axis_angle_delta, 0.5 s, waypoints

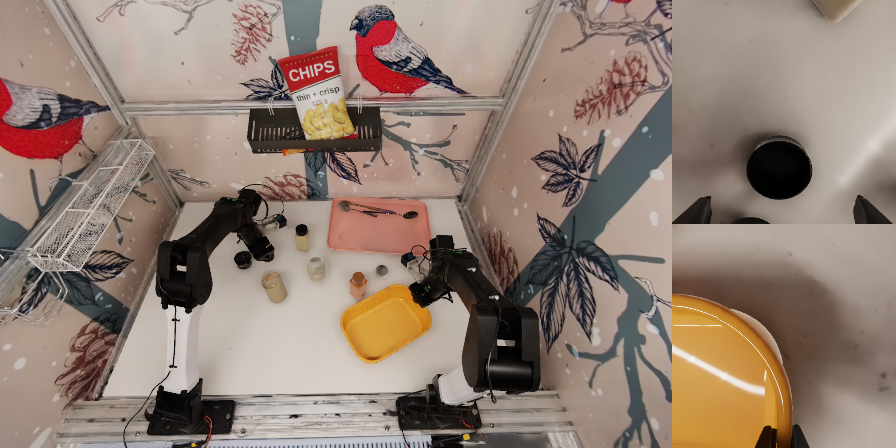R 278 -294 66, 14 18 -97, 48 -87 -9, 5. L 470 185 52, 11 -17 -98, -82 -57 0, 75. Camera -124 -55 883, 65 0 -76, -2 -100 -1

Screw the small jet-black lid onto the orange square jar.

right position: 3.9 -4.1 0.1; rotation: 0.29 0.23 0.93 9.4; gripper: 0.2
left position: 0.7 -0.5 -3.5; rotation: 0.82 0.04 0.58 0.1; gripper: 7.5
